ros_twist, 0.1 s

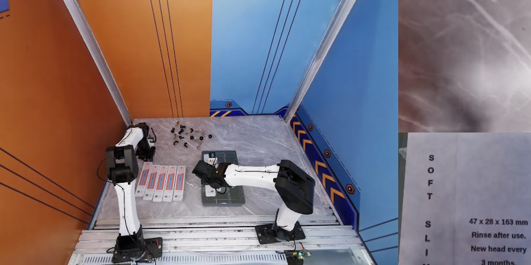R 273 -48 76, 57 -3 -82, -7 -100 -1, 73. L 437 304 26, -9 0 -100, -14 -99 1, 27. Camera -123 35 847, 67 -4 -74, -10 -99 -3

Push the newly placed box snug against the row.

right_twist: {linear: {x: 0.000, y: 0.000, z: 0.000}, angular: {x: 0.00, y: 0.00, z: 0.00}}
right_gripper: {position: 0.060}
left_twist: {linear: {x: -0.034, y: 0.003, z: 0.000}, angular: {x: 0.00, y: 0.00, z: 0.00}}
left_gripper: {position: 0.026}
